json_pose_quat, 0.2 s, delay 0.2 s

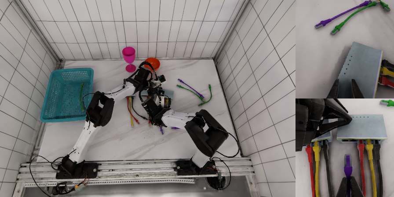R 339 -129 46, 68 -15 -71, -21 -98 0, 5. L 461 -148 38, 13 -79 -60, -99 -16 0, 16. Camera -81 -39 915, 48 -2 -88, -3 -100 1
{"right": {"position": [0.339, -0.129, 0.046], "rotation": [0.040, 0.921, -0.098, 0.376], "gripper": 0.005}, "left": {"position": [0.461, -0.148, 0.038], "rotation": [0.288, 0.682, -0.580, 0.339], "gripper": 0.016}}

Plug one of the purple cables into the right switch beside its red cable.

{"right": {"position": [0.340, -0.136, 0.044], "rotation": [0.050, 0.918, -0.099, 0.380], "gripper": 0.000}, "left": {"position": [0.459, -0.146, 0.024], "rotation": [0.283, 0.691, -0.579, 0.327]}}
